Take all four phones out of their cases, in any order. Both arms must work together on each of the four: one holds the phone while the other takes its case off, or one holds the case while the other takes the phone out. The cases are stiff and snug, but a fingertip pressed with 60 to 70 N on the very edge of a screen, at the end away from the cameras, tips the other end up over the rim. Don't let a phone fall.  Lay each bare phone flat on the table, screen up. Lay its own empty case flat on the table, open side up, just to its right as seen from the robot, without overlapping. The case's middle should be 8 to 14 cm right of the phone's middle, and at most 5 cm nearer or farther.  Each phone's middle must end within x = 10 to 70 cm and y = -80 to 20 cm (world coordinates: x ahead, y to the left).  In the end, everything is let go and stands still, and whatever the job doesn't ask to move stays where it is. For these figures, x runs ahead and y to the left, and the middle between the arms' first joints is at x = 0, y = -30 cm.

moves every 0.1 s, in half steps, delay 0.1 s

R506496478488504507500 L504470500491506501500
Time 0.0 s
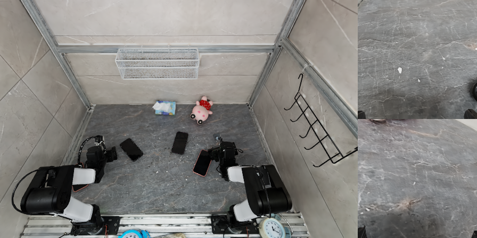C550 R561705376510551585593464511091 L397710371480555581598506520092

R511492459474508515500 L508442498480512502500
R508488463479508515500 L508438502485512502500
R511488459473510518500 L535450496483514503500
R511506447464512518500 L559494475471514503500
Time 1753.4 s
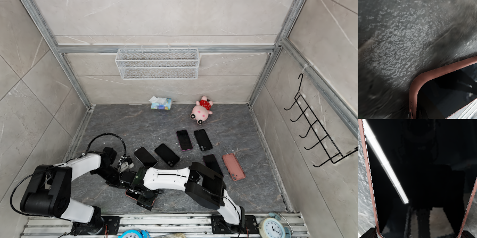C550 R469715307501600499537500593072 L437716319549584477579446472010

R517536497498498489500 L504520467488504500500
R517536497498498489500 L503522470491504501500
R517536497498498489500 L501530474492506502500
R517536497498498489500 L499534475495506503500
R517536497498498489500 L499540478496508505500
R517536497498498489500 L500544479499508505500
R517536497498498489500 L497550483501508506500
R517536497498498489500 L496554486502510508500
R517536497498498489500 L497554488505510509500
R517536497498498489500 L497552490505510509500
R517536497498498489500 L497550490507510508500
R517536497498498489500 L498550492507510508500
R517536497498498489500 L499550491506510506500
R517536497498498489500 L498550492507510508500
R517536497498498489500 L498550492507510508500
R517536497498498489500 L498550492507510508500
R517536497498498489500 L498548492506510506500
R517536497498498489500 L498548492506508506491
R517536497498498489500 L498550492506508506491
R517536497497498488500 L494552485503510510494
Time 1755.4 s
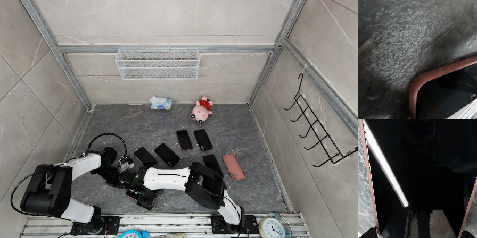C550 R469715307501600499537500593072 L437716320549584477579446471005

R517536497497498488500 L495552484502506508500
R517536497498498489500 L497546490504506507500
R517536497498498489500 L496548489502506508500
R517536497498498489500 L496548489502506508499
R517536497497498488500 L496548489502506508499
R517536497497498488500 L496548489502504508499
R517536497498498489500 L496548489502504508499
R517536497498498489500 L497548488501504506500
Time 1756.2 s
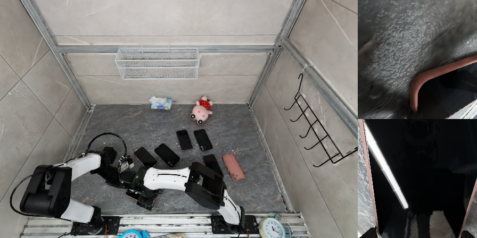C550 R469715307501600499537500593072 L437716320548585478579447468002

R517536497498498489500 L497546490502504508500
R517536497497498488500 L497546490502504508500
R517536497497498488500 L496548489501504506500
R517536497498498489500 L497548488501504506500
R517536497498498489500 L498560492505506509500
R517536497498498489500 L497566499508506509500
R517536497497498488500 L494572506513508511500
R517536497497498488500 L494578513517508513500
R517536497498498489500 L492584518521508516500
R517536497498498489500 L490590522522508517500
R517536497498498489500 L487590526524508518500
R517536497497498488500 L485592530526508520500
R517536497497498488500 L484590528526508520500
R517536497497498488500 L484590528526508520500
R515536498498498489500 L487574517518508515500
R515536498498498489500 L490560506512506512500
R515536498498498489500 L494542494505504509500
R517536497498498489500 L499526482498502504500
R517536497497498488500 L499528482
R517536497497498488500 L493530476494502506500
R517536497497498488500 L490526478494502506500
R517536497498498489500 L488522479494502506500
R515536498498498489500 L500500500500500500500
R515536498498498489500
R517536497497498488500 L499500498
R517536497497498488500 L499500498
R517536497498498489500
R515536498498498489500
R517536497498498489500
R517536497497498488500
R517536497497498488500
R517536497498498489500
R515536498498498489500
R517536497498498489500
R507518500499498494500
R498502504502498499500
R498496504
R497492502
R495492503
R495492503
R495492503
R495492503
R495492503
R495492503
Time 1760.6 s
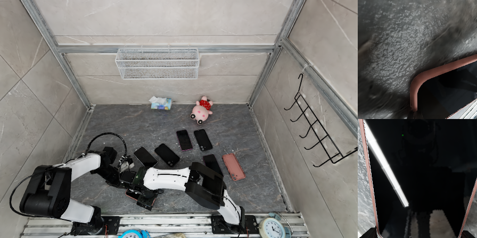C550 R470715307501600499537500593072 L437716320548585478579447468002

R493494504
R495496503
hold
hold
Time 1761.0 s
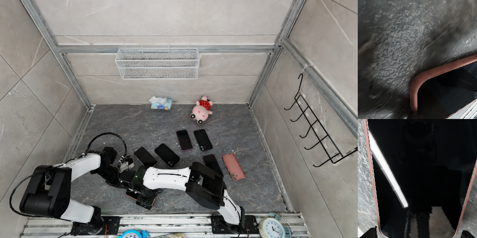C550 R469714308501600500537500593072 L437716320548585478579447468002

hold
L497504499502500503500
L497508499503502510500
L497512499505502513500
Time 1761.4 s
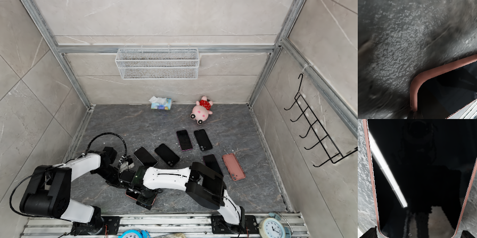C550 R469714308501600500536500593072 L437716320547585478579448468002

L497516499507502517500
L495516499504500514500
L494516497503500510500
L494516497501500506500
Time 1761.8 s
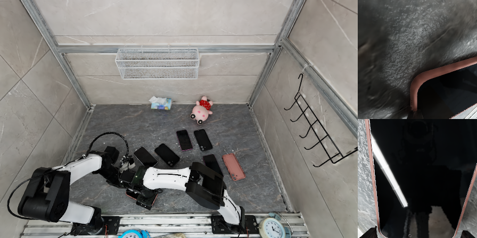C550 R469714308501600500536500593072 L437716320543588480581452466001

L494516497501500506500
L494516497501500506500
L494516497501500506500
L494516497501500506500
L494516497501500506500
L494516497503500510500
L494516497504500514500
L492516498505500516500
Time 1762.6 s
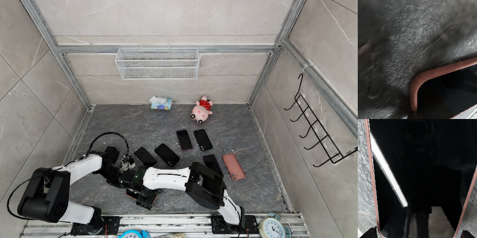C550 R469714308501600500536500593072 L437716320541589480582454465001

L492516498506500518500
L491516496504498514500
L491516496503498510500
L491516496502498508500
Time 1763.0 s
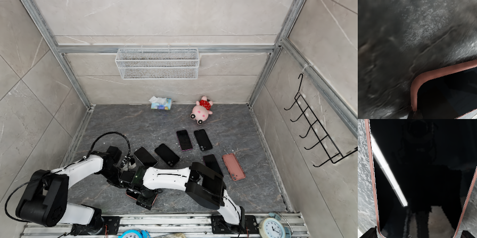C550 R469714308501600500536500593072 L438716320537591482584459464001

L491516496501498506500
L491516496501498506500
L491516496501498506500
L491516496501498506500
L491516496501498506500
L493518495498500497500
L493522495494500490500
L496524493492500482500
L499526494490502476500
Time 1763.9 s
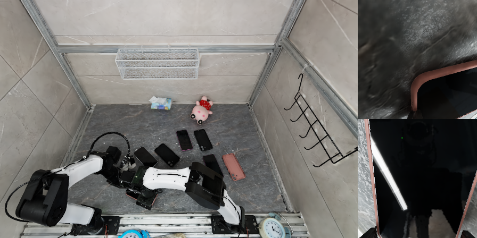C550 R469714308501600500536500593072 L438716320540590481583456465001

L499526494493502483500
L499524494495504491500
L497524495
L495524496
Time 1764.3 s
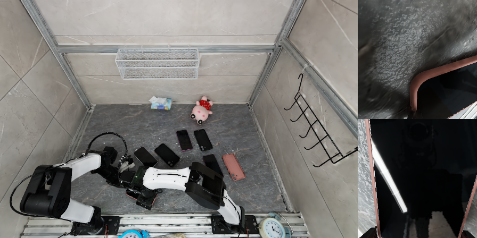C550 R469714308501600500536500593072 L438716320548585478578447467001

L497524495
L497524495
L495524496
L497524495
L497524495497502495500
L497524495495502487500
L499524494493502481500
L500524493492504479500
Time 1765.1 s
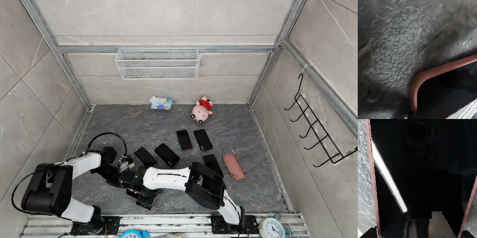C550 R469714308501600500536500593072 L437716320551583477576444468001

L500524493496504486500
L500524493499504494500
L499524494
L499524494
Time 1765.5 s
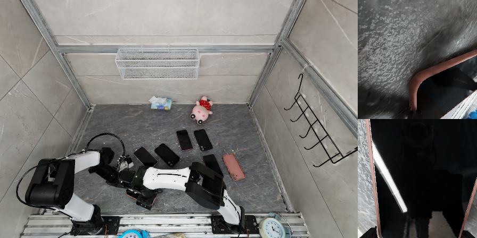C550 R469714308501600500536500593072 L438716320557578474572437470001

L499524494
L499524494
L499524494
L499524494
L499524494499502494500
L499524494496502489500
L500524493495504484500
L502524492494504482500
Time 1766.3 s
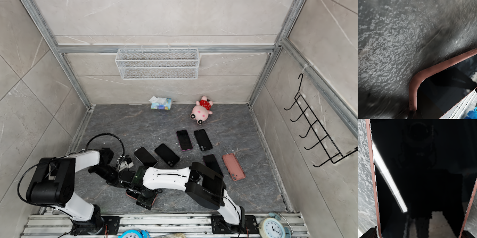C550 R469714308501600500536499593072 L438716320560575473570434472001

L500524493497504488500
L500524493500504493500
L500524493
L500524493
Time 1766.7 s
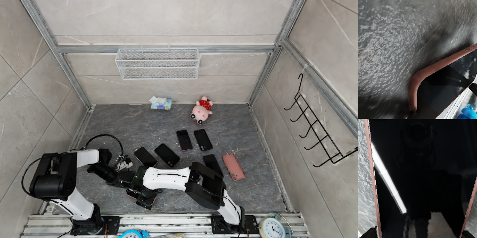C550 R469714308501600501536499593072 L438716320565571472566429474001

L500524493
L500524493
L500524493
L500524493
L500518496
L500512496502502499500
L499504498
L499496498500500500500
L497494499500500500514
L497490502502500499510
L496490500504498511506
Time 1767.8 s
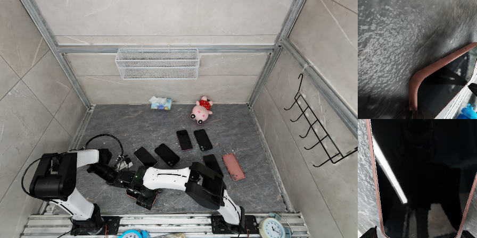C550 R469714308501600500536499593072 L437716320565571472566430474008

L499488494507496519500
L498488492507494528500
L495494484504492530500
L493504481495492524500
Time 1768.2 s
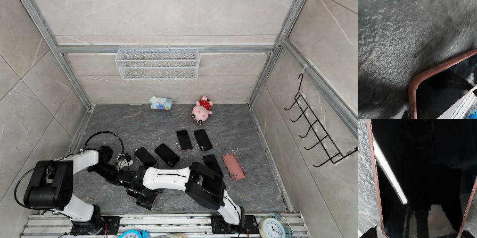C550 R469714308501600500536499593072 L437714323557579479572439468010

L492510479492492514500
L493510481491494508500
L497508479492496502500
L498504480491498501500
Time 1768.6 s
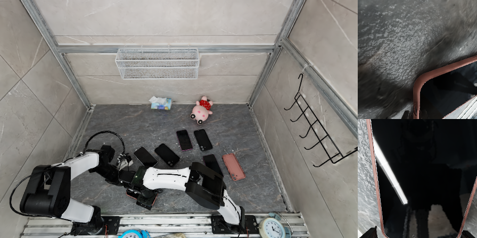C550 R469714308501600500536499593072 L437715322551584481578445470010

L500502479493498500500
L501502481493498500500
L501502481493500500500
L500500484
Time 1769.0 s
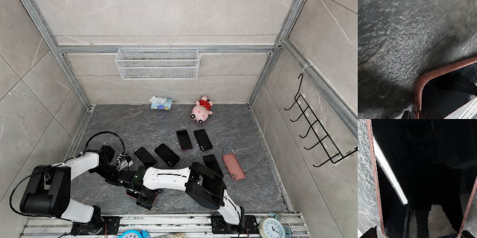C550 R469714308501600500536499593072 L437715322551584480579445471010

L500498488
L500498488
L501498490
L501498495
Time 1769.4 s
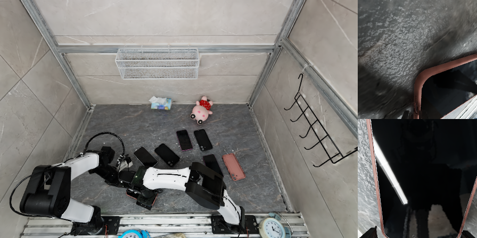C550 R469714308501600500536499593072 L436715320551583479579445472010

hold
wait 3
R501500502498502501500 L506500506
R504500502 L508500509
R505500504498504501500 L511500515502502499500
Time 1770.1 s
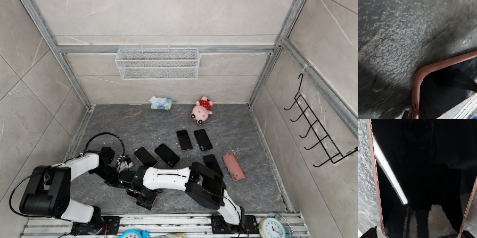C550 R469714308501600500536499593072 L437715320551583478578445472010

R506500503 L512500521
R504496502 L509500523
R502496503 L507498524
R498492504 L503498521
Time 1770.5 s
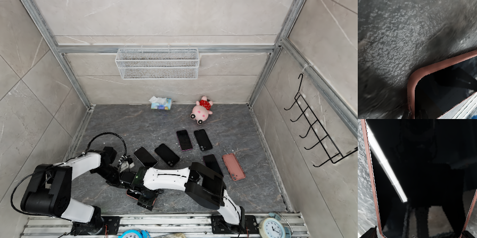C550 R470715307503600500536499593072 L438715320550583476578445471010

R498492504 L505498520
R498492504 L504498519
R498492504 L505498520
R498492504 L503500517
R498492504 L503500512
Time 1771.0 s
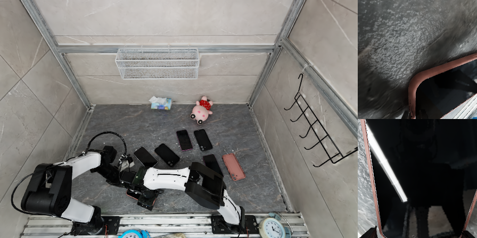C550 R470715307502600499536500593072 L438715321550583477578445471010

R499492503 L503500505
R499492503
R499494503
R498494501
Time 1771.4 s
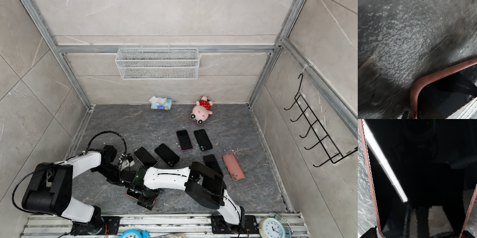C550 R470715308502600499537500593072 L438715322551583478578445471010

R500494500
hold
hold
hold
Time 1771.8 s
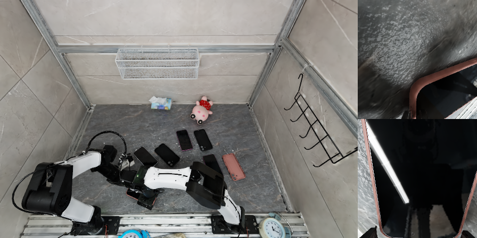C550 R470714308501600499537501593072 L438715322551583478578445471010

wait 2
R500502500500500500507
R500502500500500500507
R500502500500500500505
hold
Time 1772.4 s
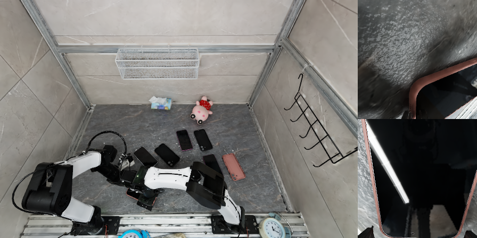C550 R470714308501600499537501593078 L438715322551583478578445471010

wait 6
R500500500500500500493
R500500500500500500493
R500500500500500500495
hold
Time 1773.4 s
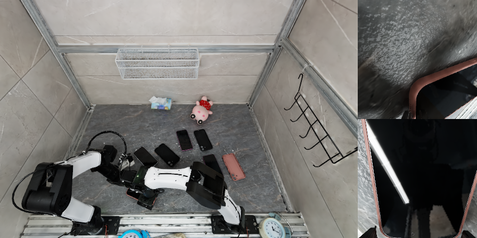C550 R470714308501600499537501593072 L438715322551583478578445471010

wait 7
R501500502500502500500
hold
hold
hold
hold
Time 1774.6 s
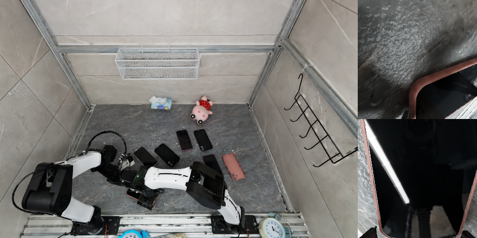C550 R470715308501600499538501593072 L438715322551583478578445471010

hold
R499500503
R500500504
R499498503
hold
hold
hold
R499500498
R498500497
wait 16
R499500498
hold
hold
hold
hold
hold
hold
hold
hold
hold
hold
hold
R500502500
R501506502
R501508502
R501512502
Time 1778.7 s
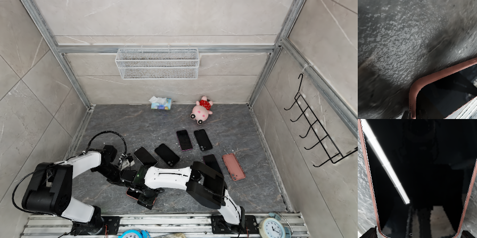C550 R470715308500600499539501592072 L438715322551583478578445471010

R507518500498500497500
R511522498497500495500
R517528497498500492500
R519532496497500490500
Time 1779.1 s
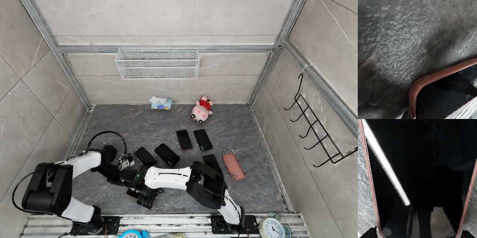C550 R469715308500600499538501592072 L438715322551583478578445471010

R523538496497500488500
R525540495496500486500
R525540495496500486500
R523538496496500486500
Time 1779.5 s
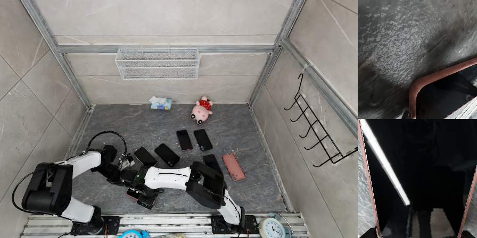C550 R470715308500600499538501592072 L438715322551583478578445471010

R523536496495500487500
R523536496495500487500
R523536496496500489500
R523536496497500488500
R523536496497500488500
R523534496497500488500
R523534496496500489500
R512518497498500492500
R503500501499500498500
R503494501
R501490502
R499492503
R499492503
R501494502
R504494502
R504494502
R504494502
R503494501
R503494501
R503494501
R503494501
R503494501
R502494499
R502494499
R502494499
R503494501
R502494499
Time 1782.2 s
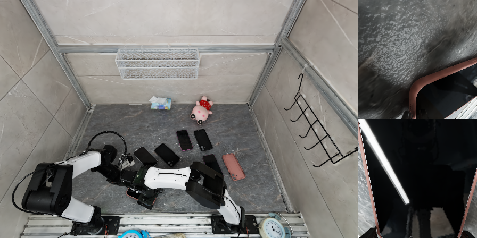C550 R470715308501600499539501592072 L438715322551583478578445471010

R500494500
R498494501
R497496502
R494496501
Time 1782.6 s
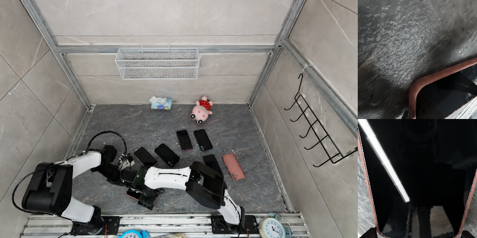C550 R471715308502600499539500592072 L438715322551583478578445471010

R492496502
R492496502
R493496504
R494498501
R494498501
R496500500
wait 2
R498504501
R500506500
R500508500
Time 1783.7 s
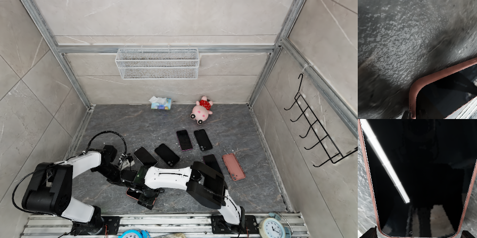C550 R471714308501600499539501592072 L438715322551583478578445471010

R502512499
R508518498
R512524497499498494500
R516526495498498492500
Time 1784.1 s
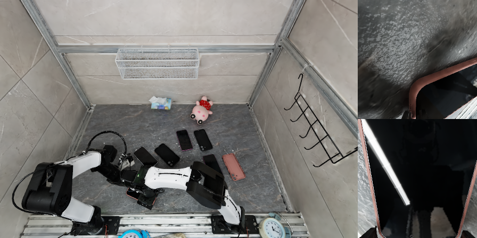C550 R470715308500600499538501592072 L438715322551583478578445471010

R518526494497500490500
R519532493496500489500
R524536493496500486500
R524536493496500486500
R524536493496500486500
R524536493496500486500
R524536493496500486500
R522536494496500489500
R519534493496500489500
R519534493496500489500
R522534494497500488500
R520534495497500488500
R511516496499500494500
R502500499499500498500
R502496499
R502490499
R500492500
R498494501
R498494501
R498494501
R497494499
R498494501
R497494499
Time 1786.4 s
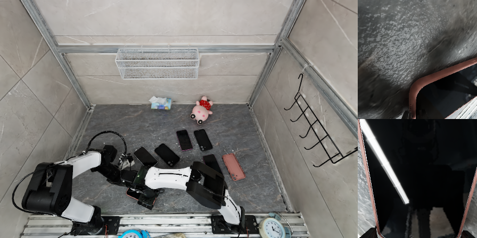C550 R470715308501600499538501592072 L438715322551583478578445471010

R496496500
hold
hold
hold
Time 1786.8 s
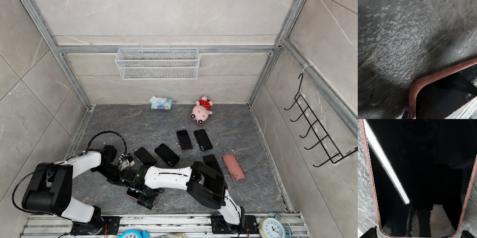C550 R470714308500600499538501592072 L438715322551583478578445471010

hold
hold
hold
hold
hold
R498500501
R499500503
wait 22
R500504500
R502506499
R502508499
R502512499
R508518498
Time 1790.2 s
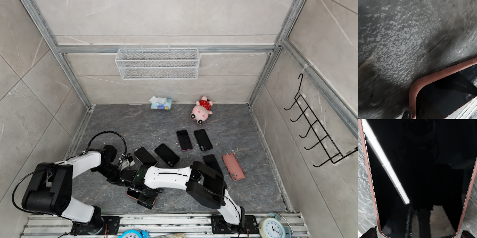C550 R470714308501600499538501592072 L438715322551583478578445471010

R511522496500500496500
R516524495499500494500
R518526494498500492500
R519530493497500490500
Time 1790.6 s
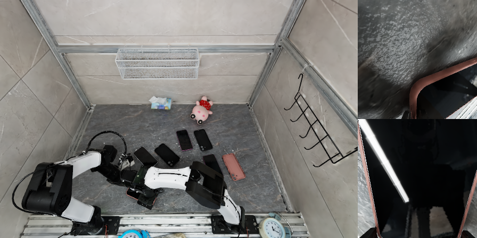C550 R470715308500600499538501592072 L438715322551583478578445471010

R524534493496500489500
R524536493497500488500
R524534493497500488500
R523534491497500488500
R523534491497500488500
R523534491497500488500
R523534491497500488500
R523534491497500488500
R523534491497500488500
R523534491497500488500
R523534491497500488500 L504504495497504502500
R523534491497500488500 L506508490495506503500
R523534491497500488500 L505510488492506502500
R523534491497500488500 L501510490492502502500
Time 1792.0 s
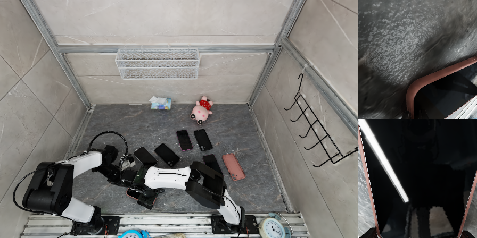C550 R470715308500600499538501592072 L439716321550583476578444470010

R523534491497500488500 L500512488492502502500
R523534491497500488500 L503512485492502502500
R523534491497500488500 L502514476488504503500
R523534491497500488500 L501518467485504502500
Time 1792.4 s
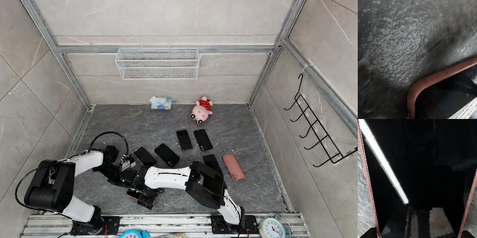C550 R470715308500600499538501592072 L439716321550583475578444471010

R523534491497500488500 L502520468488504503500
R523534491497500488500 L501524469490504503500
R523534491497500488500 L501530474493506504500
R523534491497500488500 L501536474494508506500
R523534491497500488500 L500542477497508506500
R523534491497500488500 L501548478497508506500
R523534491497500488500 L500552479500510507500
R523534491497500488500 L501558481501510509500
R523534491497500488500 L500556484502510508500
R523534491497500488500 L500554488505510509500
R523534491497500488500 L500552488505510509500
R523534491497500488500 L500552488505510509500
R524534493497500488500 L501552490505510509500
R523534491497500488500 L500552488505510509500
R523534491497500488500 L500552488505510509500
R523534491497500488500 L500552488505510509500
R523534491497500488500 L500552488504510507500
R523534491497500488500 L500552488505510509500
R523534491497500488500 L500552488505510509500
R523534491497500488500 L500552488505510509500
R523534491497500488500 L500552488504510507500
R523534491497500488500 L500552488505510509500
R523534491497500488500 L501552490505510509500
R523534491497500488500 L500552488505510509500
R523534491497500488500 L500552488505510509500
R524534493497500488500 L501552490505510509500
R523534491497500488500 L500552488504510507500
R523534491497500488500 L500552488505510509500
R523534491497500488500 L501552490505510509500
R523534491497500488500 L500552488505510509500
R523534491497500488500 L500552488504510507491
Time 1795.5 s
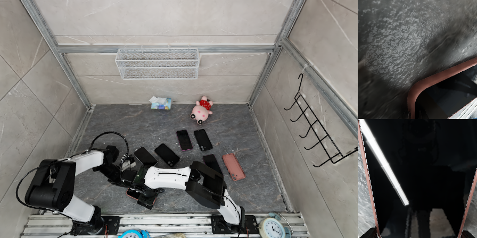C550 R470715308500600499538501592072 L439717321550583474578444471010

R523534491497500488500 L500552488504510507491
R523534491497500488500 L500552488505510509492
R523534491497500488500 L500552488505510509492
R523534491497500488500 L500552488504510507492
R523534491497500488500 L500552488504510507492
R524534493497500488500 L501552490504510507492
R523534491497500488500 L500552488504510507492
R523534491497500488500 L501552490504510507492
R523534491497500488500 L501552490504510507492
R523534491497500488500 L501552490505510509492
R523534491497500488500 L500552488505510509492
R523534491497500488500 L501552490504510507492
R523534491497500488500 L501552490504510507492
R523534491497500488500 L500552488503510505492
R523534491497500488500 L500552488503510505492
R523534491497500488500 L501552490502510503492
R523534491497500488500 L500552488502510503492
R523534491497500488500 L501552490504510502492
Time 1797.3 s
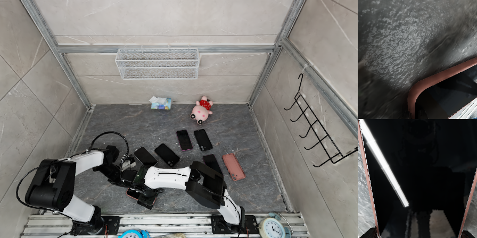C550 R470715308500600499538501592072 L439717321550583474578444471009

R523534491497500488500 L500552488504508502493
R523534491497500488500 L500552488503508505493
R523534491497500488500 L500552488503508505493
R523534491497500488500 L500552488503508505493
